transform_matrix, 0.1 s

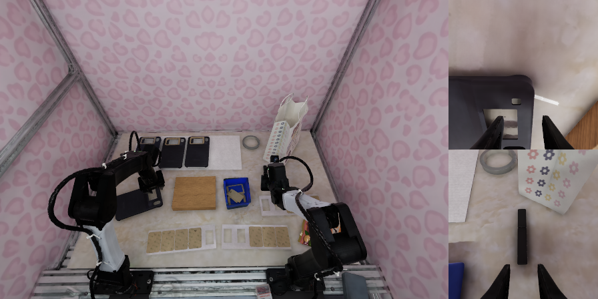R 386 -262 77, 73 -3 -68, -5 -100 0, 30. L 361 254 33, 4 0 -100, 38 -93 2, 44. Camera -118 -55 890, 64 0 -77, -1 -100 0
right matrix: 0.679 -0.046 0.733 0.386 -0.032 -0.999 -0.033 -0.262 0.733 -0.001 -0.680 0.077; gripper: 0.030
left matrix: 0.926 0.376 0.042 0.361 0.376 -0.926 -0.001 0.254 0.038 0.017 -0.999 0.033; gripper: 0.044

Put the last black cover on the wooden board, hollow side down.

right matrix: 0.680 -0.046 0.732 0.385 -0.032 -0.999 -0.033 -0.262 0.733 -0.001 -0.680 0.076
left matrix: 0.930 0.368 -0.001 0.354 0.368 -0.930 -0.010 0.250 -0.004 0.009 -1.000 0.023
